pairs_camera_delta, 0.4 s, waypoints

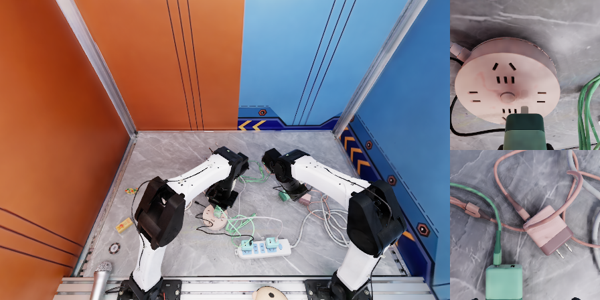R 280 156 776, 46 41 79, 43 67 -60, 60. L -20 220 730, -12 79 60, 90 34 -27, 25. Camera 793, 0 -65 -76

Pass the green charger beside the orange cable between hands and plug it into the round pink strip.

R: position x=-1 y=+1 z=+0 rotation rx=-0.1 ry=-0.4 rz=+0.1 grip=+1 | L: position x=+17 y=+6 z=+3 rotation rx=-0.9 ry=+0.2 rz=-1.1 grip=-25
